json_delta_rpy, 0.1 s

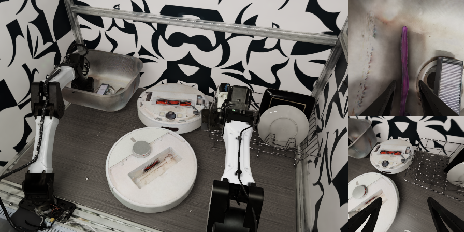R 370 -212 259, 64 34 -69, 38 -92 -11, 90. L 592 495 50, 48 17 -86, 33 -94 0, 44. Camera -285 -271 892, 68 23 -69, 31 -95 0

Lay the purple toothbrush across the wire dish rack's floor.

{"left": {"grip": 0.48}}
